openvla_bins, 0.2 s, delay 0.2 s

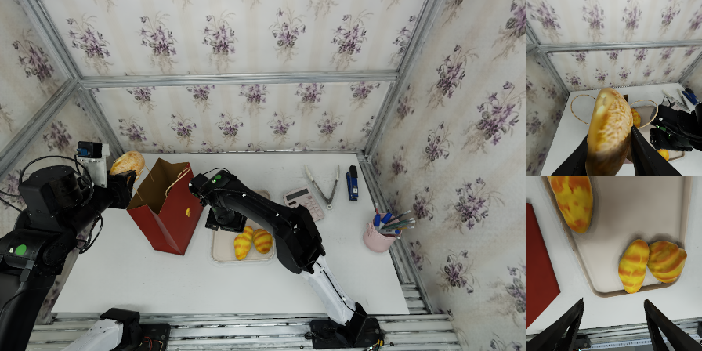R -113 176 846, 2 60 80, 98 13 -12, 77. L -330 -4 613, 12 -50 86, 99 8 -9, 37. Camera 862, 0 -66 -75

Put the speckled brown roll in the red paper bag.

128 128 128 128 128 128 209 127 127 129 128 127 127 53
